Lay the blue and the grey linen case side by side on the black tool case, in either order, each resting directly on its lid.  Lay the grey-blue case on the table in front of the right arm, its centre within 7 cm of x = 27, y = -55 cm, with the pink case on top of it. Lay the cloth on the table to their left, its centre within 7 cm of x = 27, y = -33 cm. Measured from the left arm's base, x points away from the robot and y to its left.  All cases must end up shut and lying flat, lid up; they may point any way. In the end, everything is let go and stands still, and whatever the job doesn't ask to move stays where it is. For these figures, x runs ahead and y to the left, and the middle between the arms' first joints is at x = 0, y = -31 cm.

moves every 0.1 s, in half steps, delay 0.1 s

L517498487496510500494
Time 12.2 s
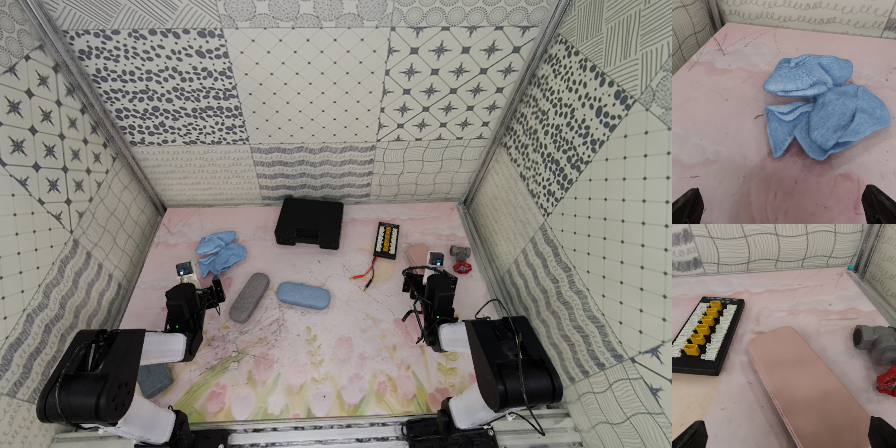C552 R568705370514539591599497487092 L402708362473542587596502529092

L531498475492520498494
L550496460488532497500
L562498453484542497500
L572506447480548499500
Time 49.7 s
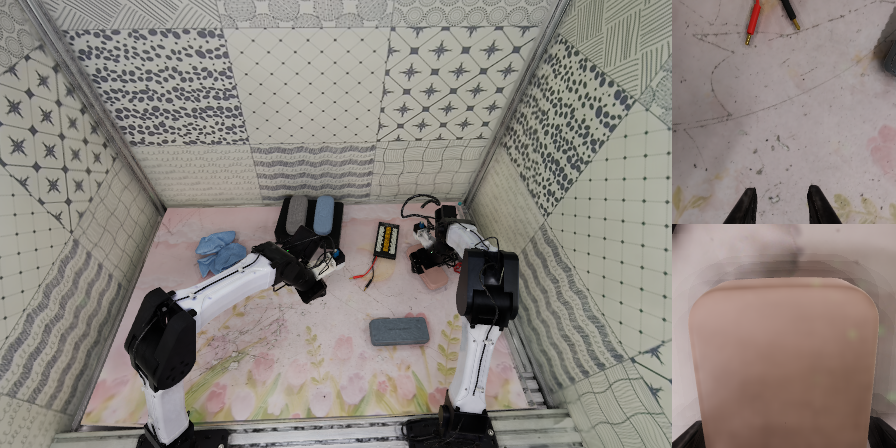C552 R574725385493598518593500537091 L489702352535591520553498415030

L408490536502472502500
L408492536502472504500
L408494534502474504500
L407496528500474504500
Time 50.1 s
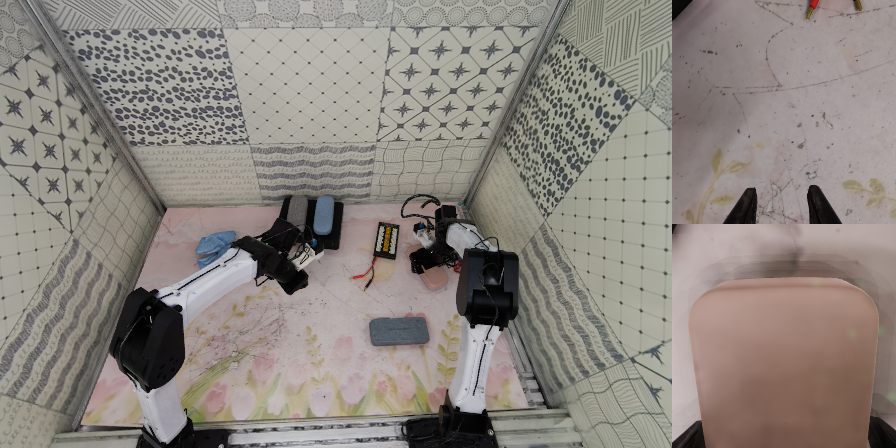C552 R574725385493598518593500537091 L476701358532592525564499423030

L405496526500474504500
L405494526500474504500
L405494524500474506500
L405496522498474506500
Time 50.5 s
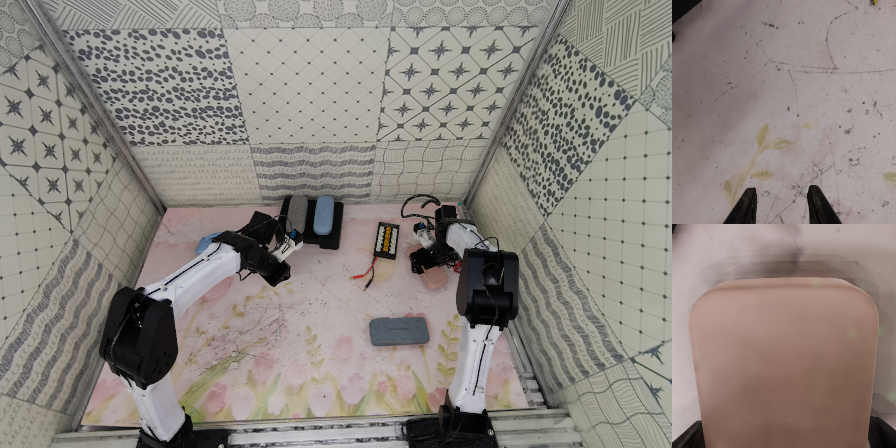C552 R574725385493598518593500537091 L463701365528592528573499432030

L405496522498474506500
L405494524498474506500
L407494526498474504500
L409492530498474504500
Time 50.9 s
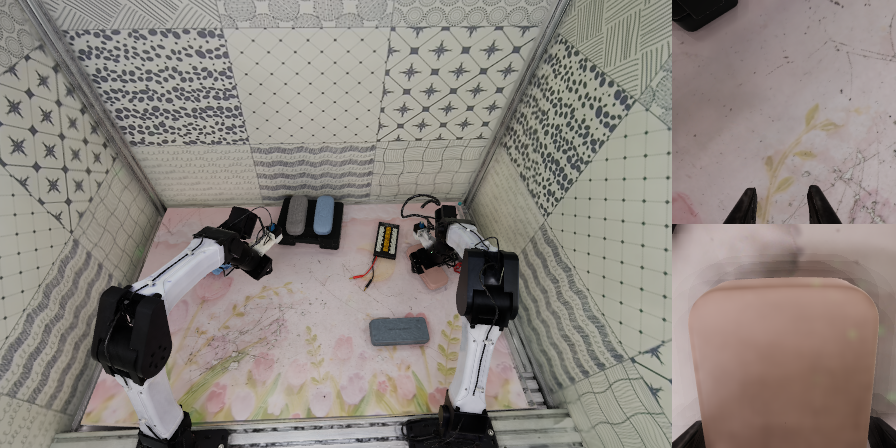C552 R574725385493598518593500537091 L449702369522593530581499442030

L409496530498474504500
L411504528496474506500
L411514526492474506500
L409518524490474506500
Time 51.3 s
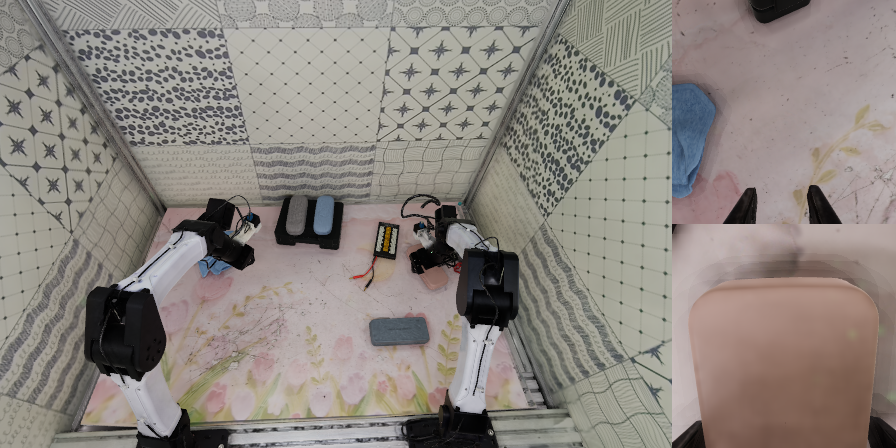C552 R574725385493598518593500537091 L436699375518592534588500453030

L407518526492472504500
L407516524492472504500
L409514524492472504500
L409514524492474504500
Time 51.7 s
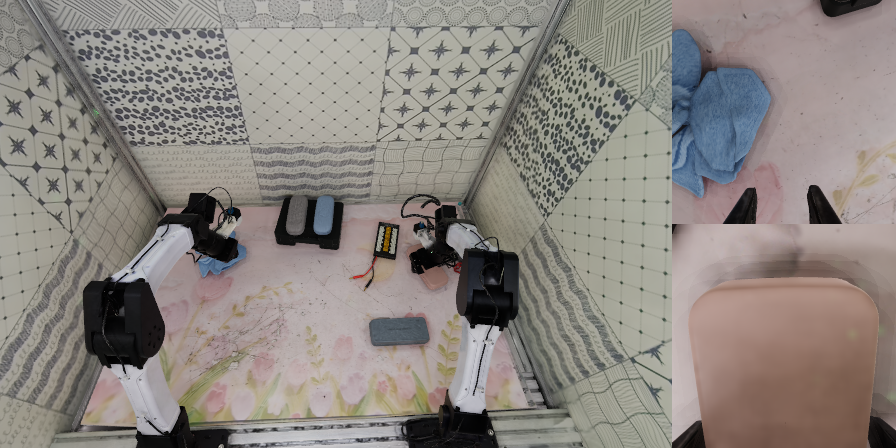C552 R574725385493598518593500537091 L423700380513593534593500464030

L413514522490474504500
L433516511490480504500
L446520510490482504500
L454526506490482504500
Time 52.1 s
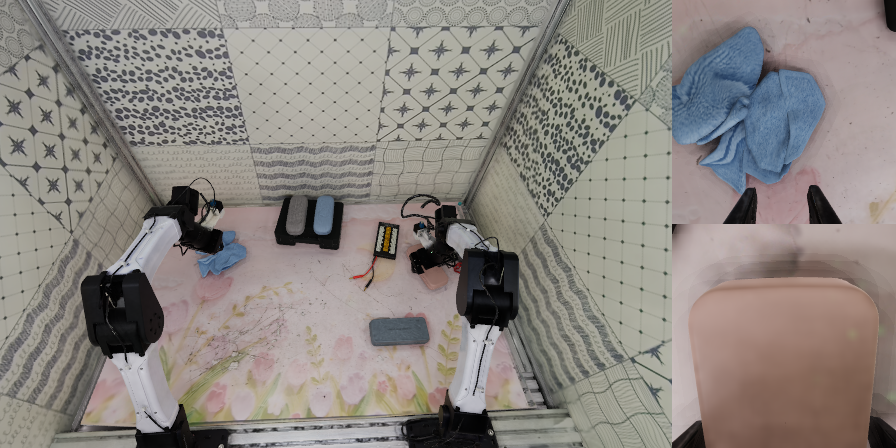C552 R574725385493598518593500537091 L411700386509593535597500475030

L452526510492482504500
L454526508492482504500
L462528506492486504500
L472528507494490502500
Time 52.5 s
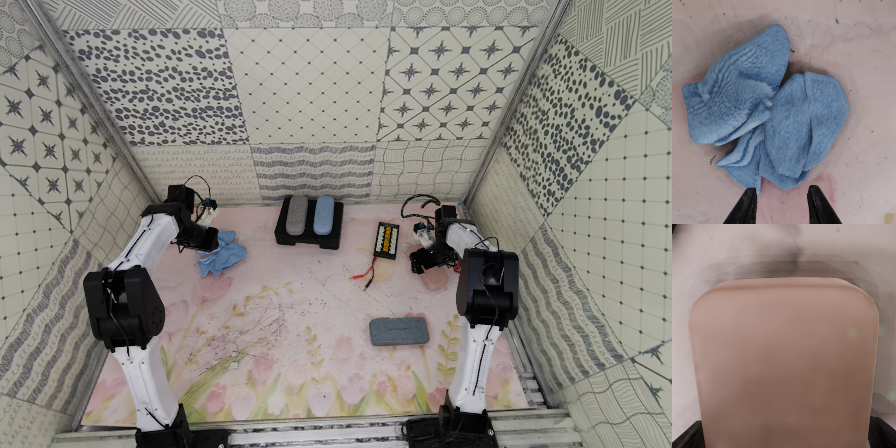C552 R574725385493598518593500537091 L406702388507594534598500481030

L478528505494494502500
L480528503494494502500
L480526507496494502500
L482526507496496502500
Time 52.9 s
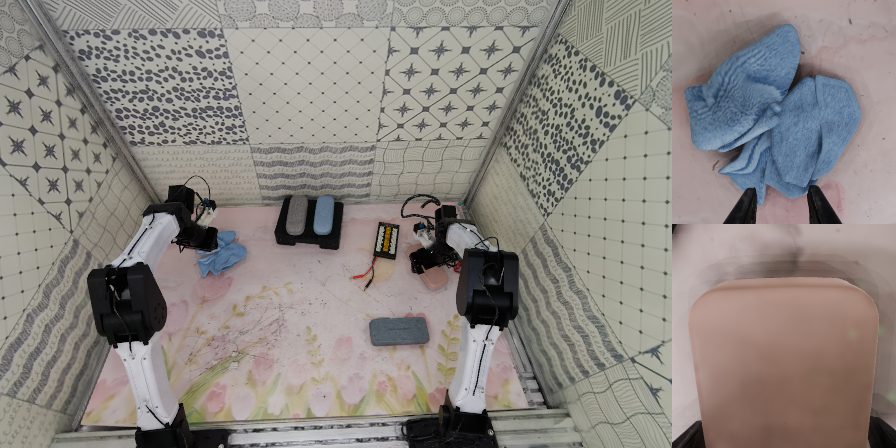C552 R574725385493598518593500537091 L405705390506594532598500482030

L480524507498496502500
L482520503
L482514501
L484512499
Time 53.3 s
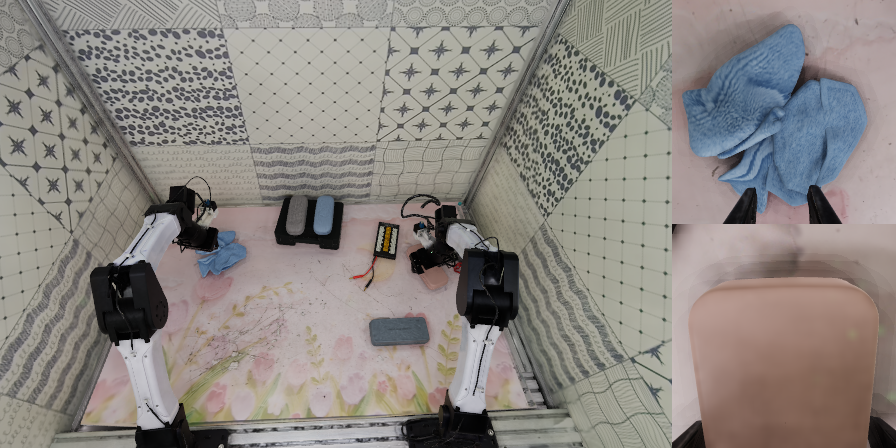C552 R574725385493598518593500537091 L405706391506594532598500482030

L484514497
L484514497
L486514497
L492514496
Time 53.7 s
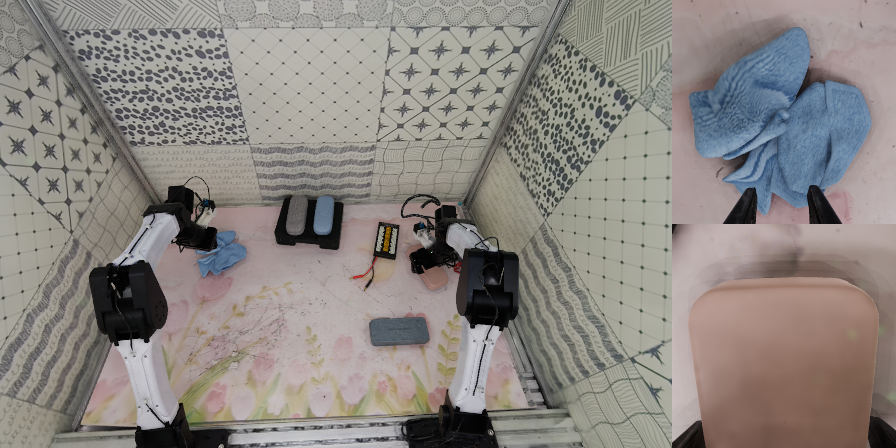C552 R574725385493598518593500537091 L404706391506594533599500483030

L496512496
L500508496
L500506496
L500504496
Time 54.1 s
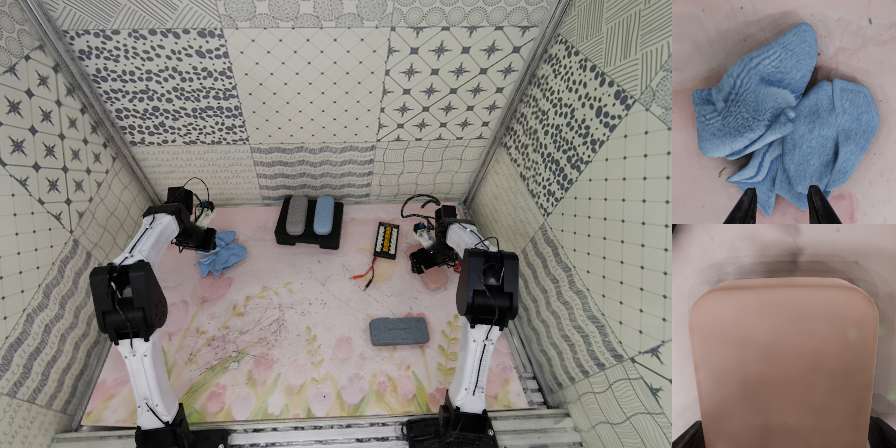C552 R574725385493598518593500537091 L403708391505595532599500484030

hold
hold
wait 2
L505512518
L506526534
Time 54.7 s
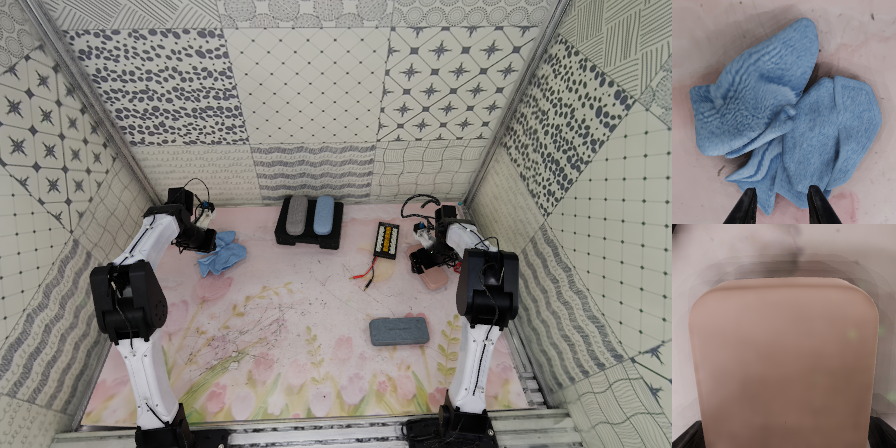C552 R574725385493598518593500537091 L403708390505595531599500484030

L510540552
L513542563
L512536553
L514532539
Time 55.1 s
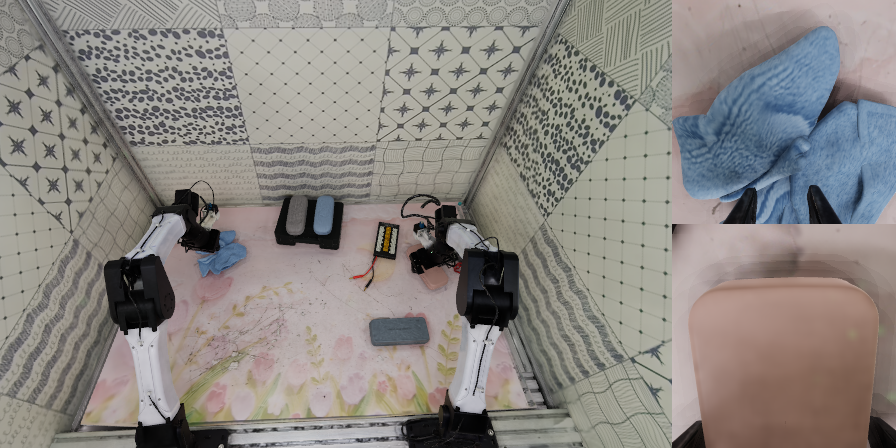C552 R574725385493598518593500537091 L402717397505596529599500485030

L515530523
L513544515
L512558509
L512572499
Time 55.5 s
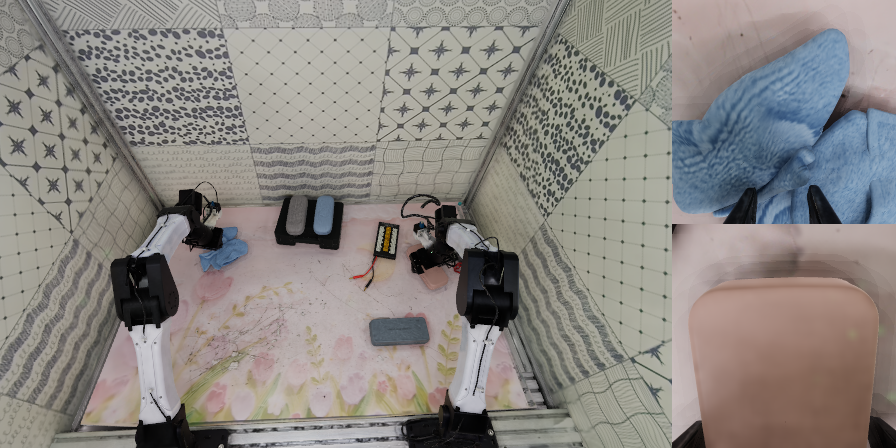C552 R574725385493598518593500537091 L402719401504594534599501485030

L512570493492500500500
L513568483488500499500
L515566477484500499470
L515564473482500499470
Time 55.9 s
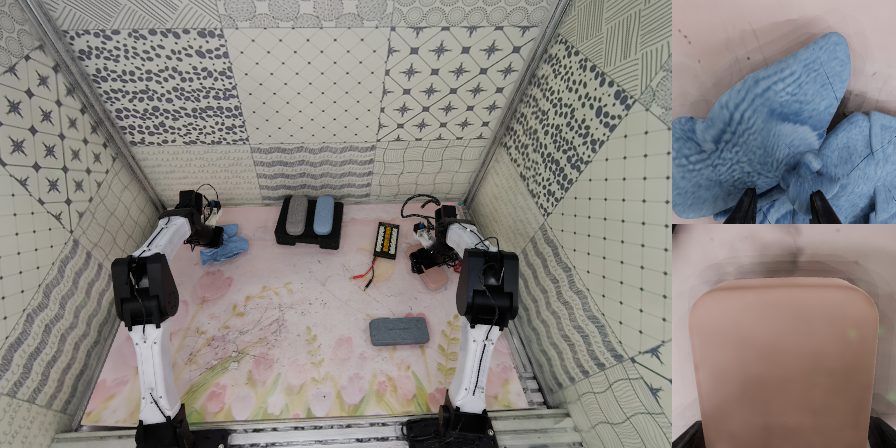C552 R574725385493598518593500537091 L402719405504592540599502485024

L512568466478500499484
L512568458474500497493
L514550457474500495493
L514532457474500495493
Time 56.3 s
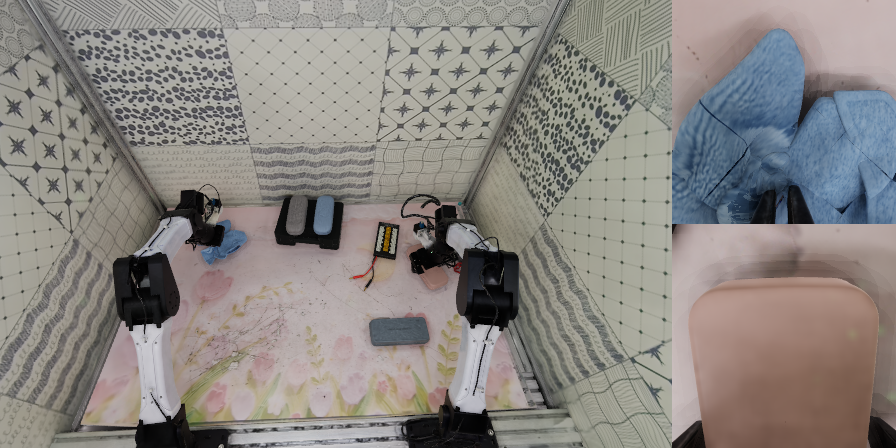C552 R574725385493598518593500537091 L402720406502591542599505485009

L514512451474500495493
L517494445476500495493
L517484443478500495492
L517470441482500495492
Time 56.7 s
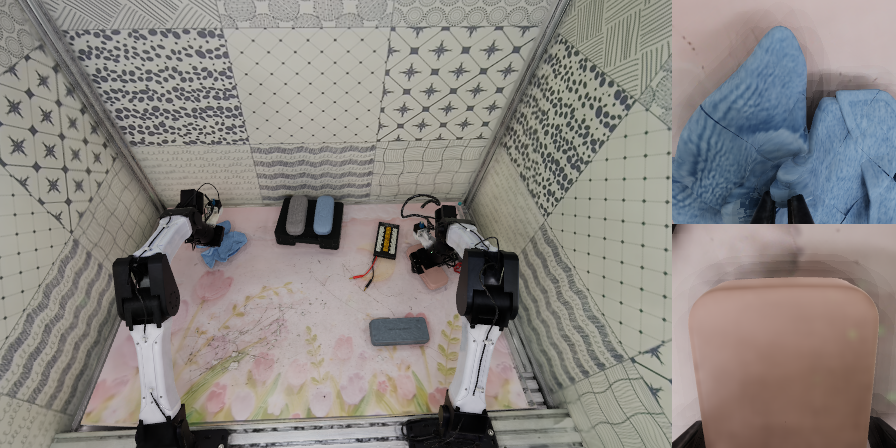C552 R574725385493598518593500537091 L402719405503592539599504485009

L514472449484500497492
L514474463488500497493
L511476476494500498492
L511476482
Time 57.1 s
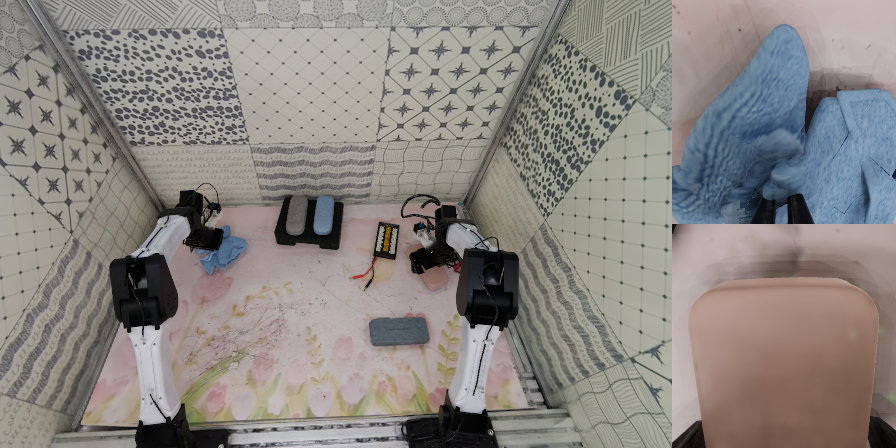C552 R574725385493598518593500537091 L403719400503594533599502485009

L511474484
L511476484
L511476488
L508480494
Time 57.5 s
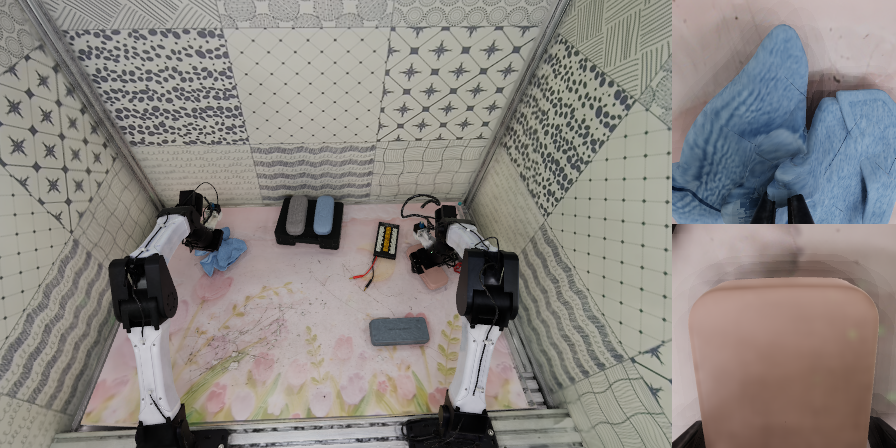C552 R574725385493598518593500537091 L403718397504595530599501486009

L506484502
L504486508
L500490510
L500492510
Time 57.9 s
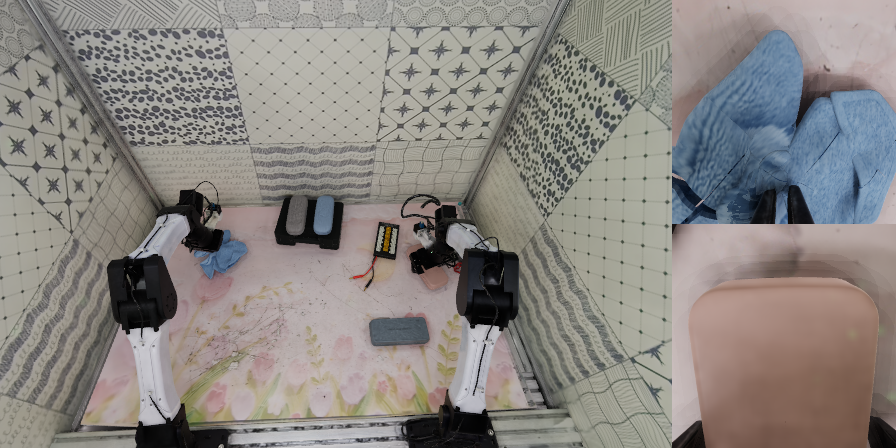C552 R574725385493598518593500537091 L404717396504596529599500485009

L500494510
L500494510
L500494510
L500494508
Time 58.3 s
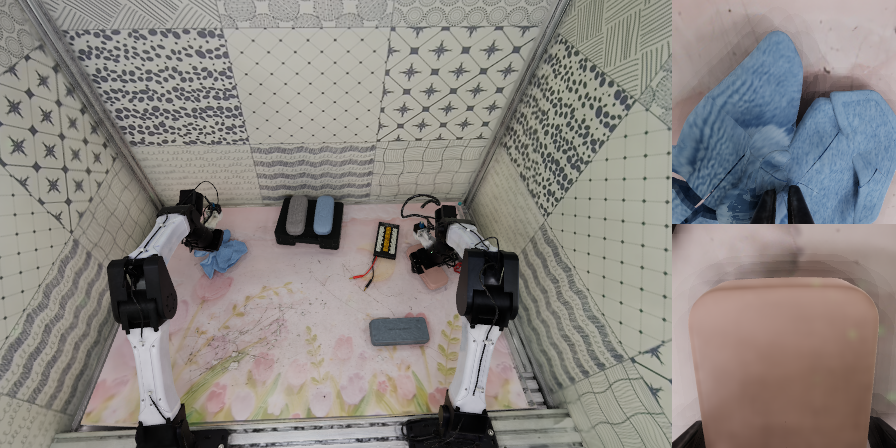C552 R574725385493598518593500537091 L404717396504595530599501485009

L500494506
L500496504
L500496504
L500496502
L500496502
L500496502
hold
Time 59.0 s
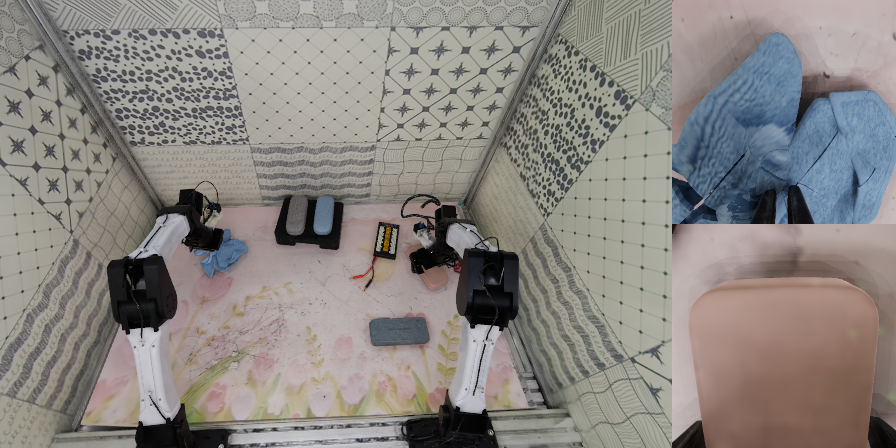C552 R574725385493598518593500537091 L404716397504595531599501485009

hold
hold
hold
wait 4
R500500500500500500460 L521500485500504500492
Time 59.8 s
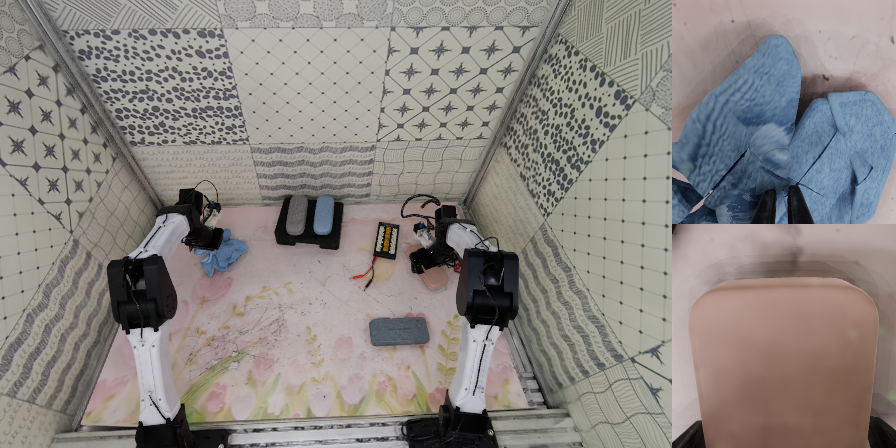C552 R574725385493598518593500537091 L404716397504595531599501485009

R500500500500500500460 L539500472500508500492
R500500500500500500460 L562504457498512500492
R500500500500500498460 L576508453498514500492
R500476500500500500460 L578514451498514500492
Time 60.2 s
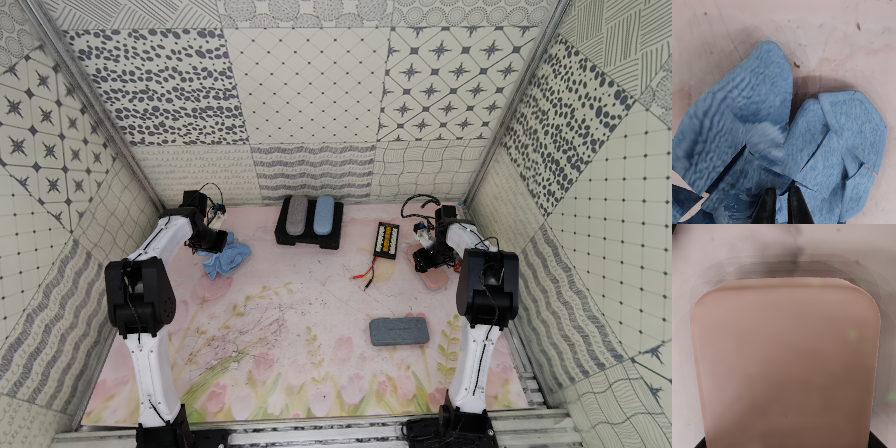C552 R574725385493598518593500537067 L410714393506595532598501481009

R500454500500500500460 L574516449498514500492
R498428498 L570516451498512500492
R496408496 L570514453500512502492
R487410481504488498490 L570514451500512502492
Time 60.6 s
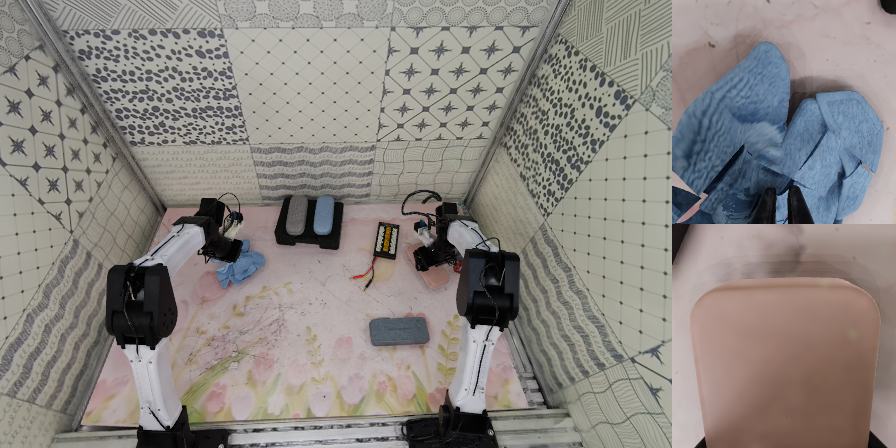C552 R574721385493598516593501537067 L424713385509595531596500472009

R480422465504474498490 L570516449498510502492
R468448447502460500490 L566518451498510502492
R461472430498450500490 L564518451498508504492
R456490420496446502490 L562520449498508504492
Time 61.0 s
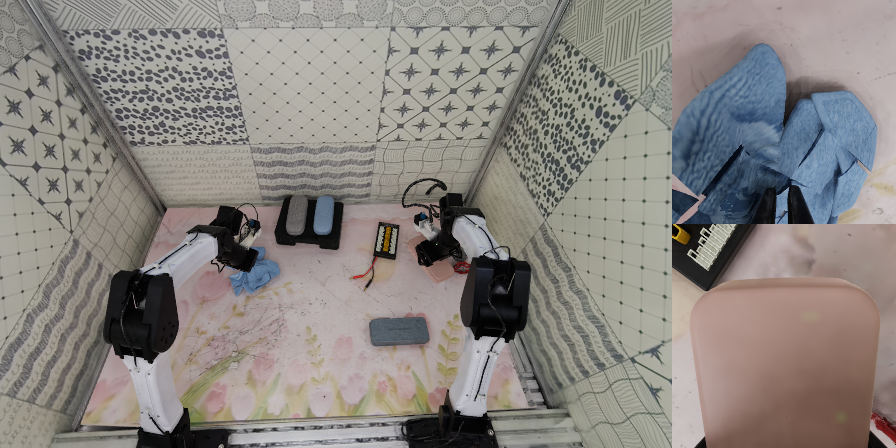C552 R572709381492598519589498546067 L437713378513594531593499463009

R454496420498442502490 L562518447498508504492
R451492424500442502490 L562518449498510504492
R453488428502442502490 L562518449498510506492
R453488430504442502490 L562520449498508506492
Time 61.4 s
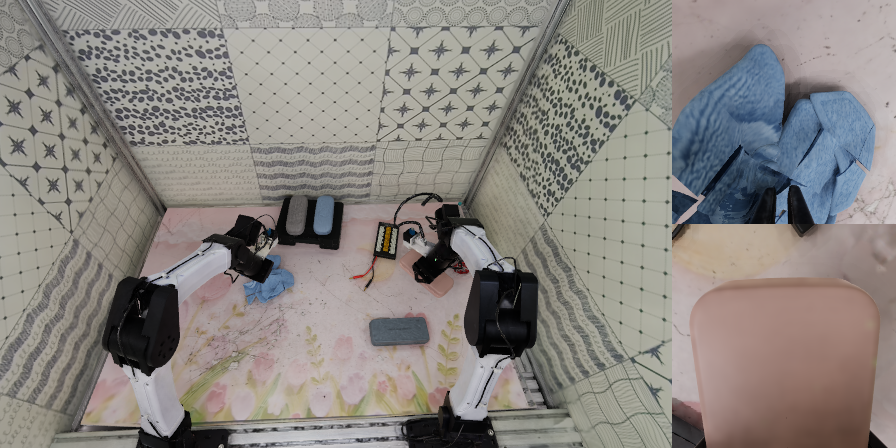C552 R566708368488598513574500567067 L449713370516594530590499456009

R453490426502440504490 L562520447498508506492
R453492424502440504490 L560522447498508506492
R453494424500442504490 L558520447498508506492
R454494420500442504490 L558520447498508506492
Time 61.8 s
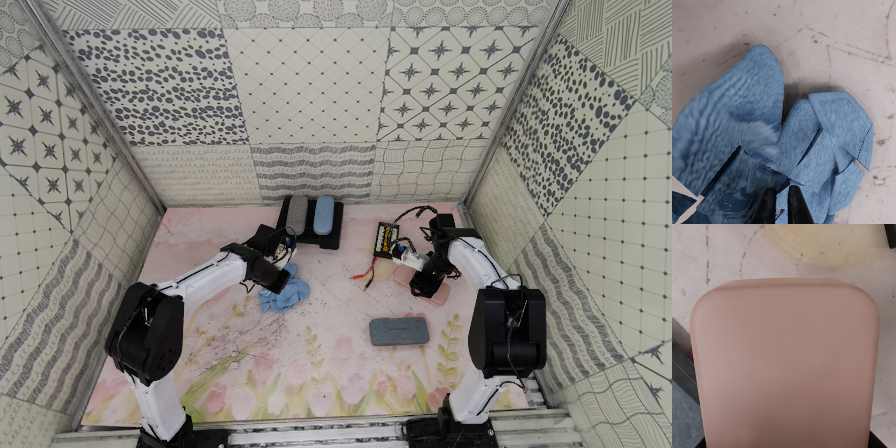C552 R559706357484598511552499585067 L462712362518594529585499448009

R454496420498442504490 L558520447498508506492
R456496418498442504490 L558520449498506506492
R456496416496442504490 L556522448498506506492
R460504418496442504490 L556522448498506506492
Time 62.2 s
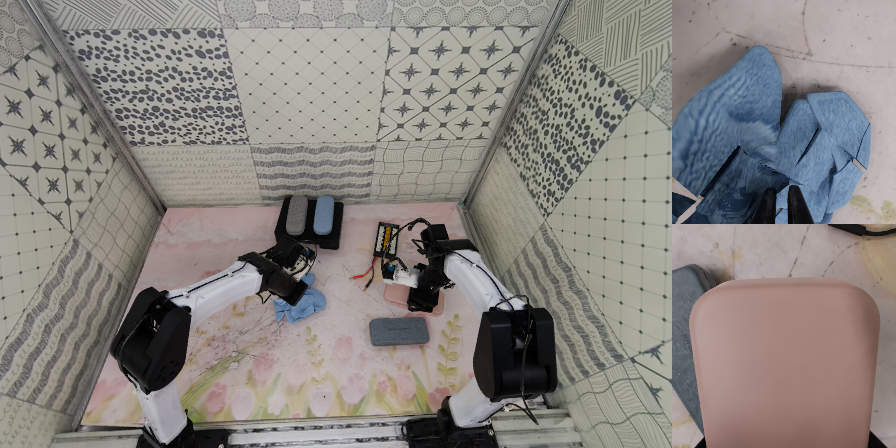C552 R553704346482598507527498596067 L475712354521594527581499441009

R463510426496444502490 L552522450498506506492
R474514445494460502490 L532522465498504508492
R480526457494472502490 L525526471498502508492
R486534465496482504490 L521526477498500508492
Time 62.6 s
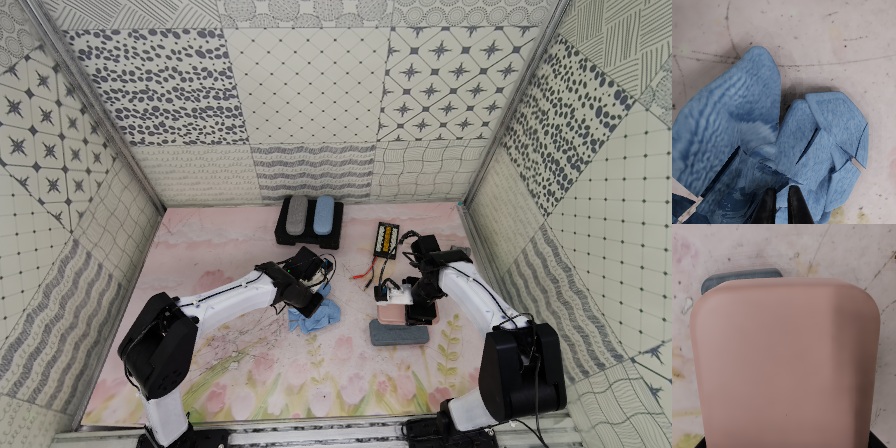C552 R547705337481598503503498600067 L485712346523594525577498436009

R485538469496486504490 L523528479498500508492
R485532479500490504490 L525528479498502508492
R486526491502492504490 L517536487498500508492
R490526494502494504490 L506544490498498510492
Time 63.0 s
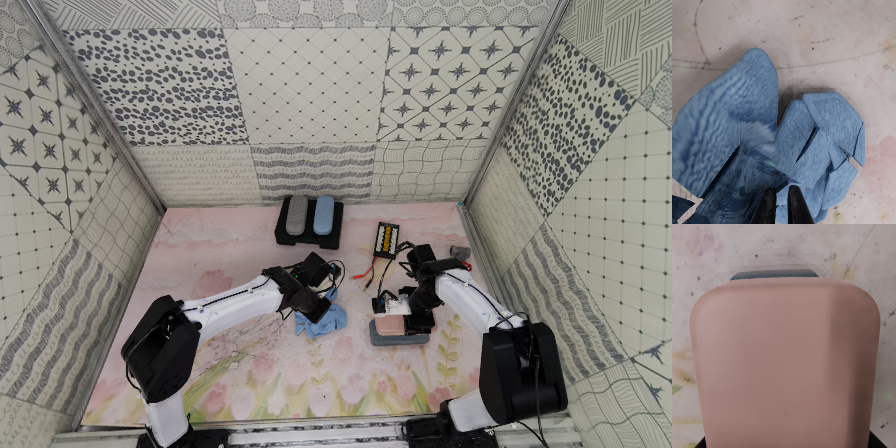C552 R546710333481598499497500600067 L491711342525594525575498434009

R492524496 L502550494498498510492
R492524496 L502554494498498510492
R492524496 L500556492495500512492
R492526494 L500558490495500512492
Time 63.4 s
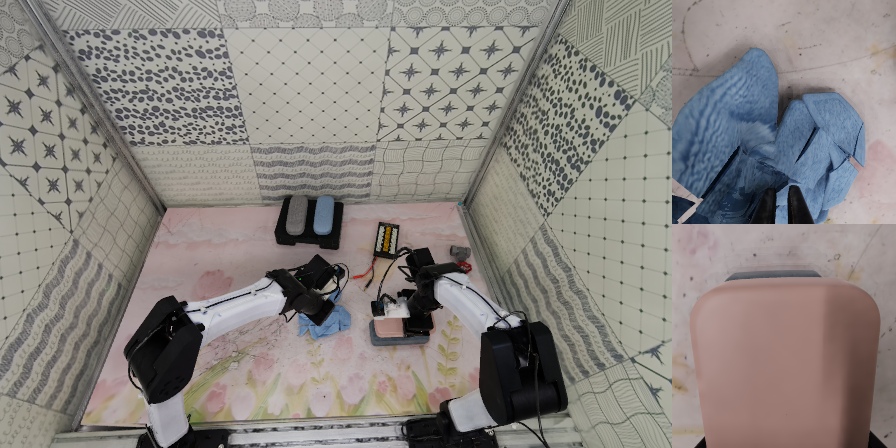C552 R546713333481598501497498600067 L493711342526593526574498433009

R492528492 L496558490495500512492
R492524492496498504490 L494554494495498512492
R492518492494498504490 L490550494495498512492
R492516492494496504490 L488550493495498512492
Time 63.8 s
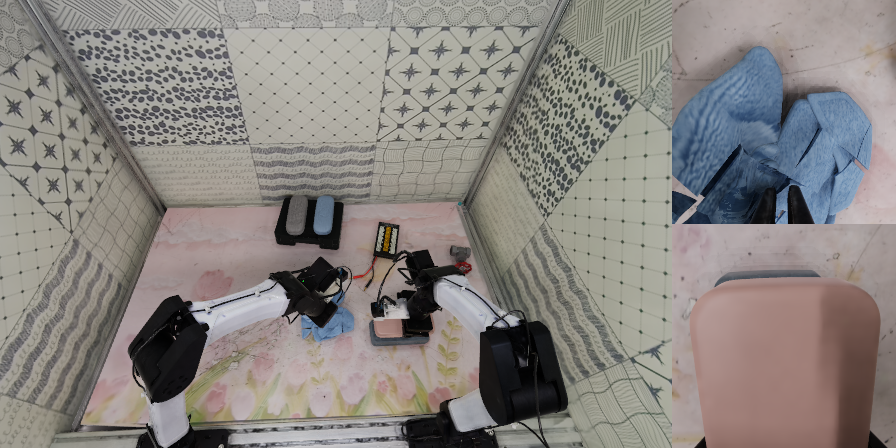C552 R546714333481598502497497600067 L494713341526593526574498432009

R494516490494496502490 L486548493495498512492
R494514490494498502490 L486548493495498512492
R494514490494498502490 L486548493495498512492
R494514490494498502490 L486544493496498510493
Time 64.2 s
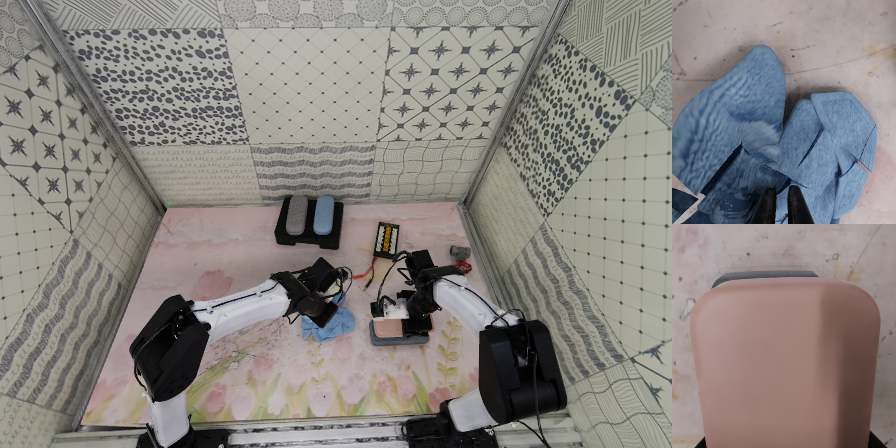C552 R546715333481598502496497600067 L494714341525593526574499433009

R496510490 L490530494496498508492
R496504494 L494514496
L498504498
hold
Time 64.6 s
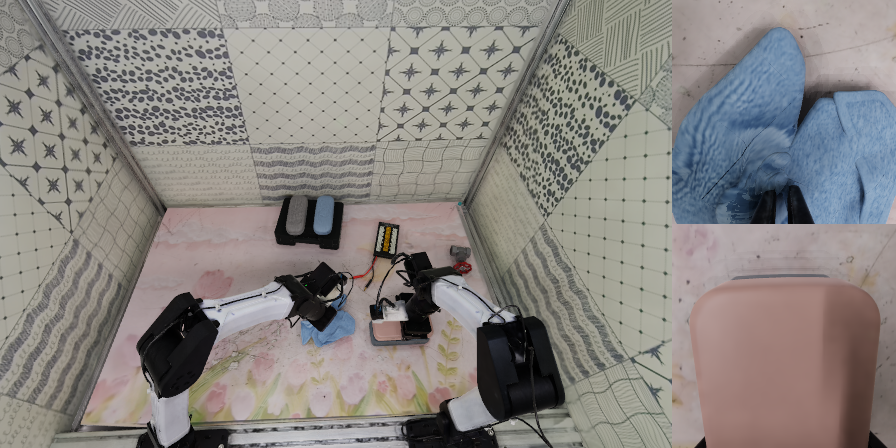C552 R545716332480598499495500600067 L493719341521595524574501433009

hold
hold
hold
hold
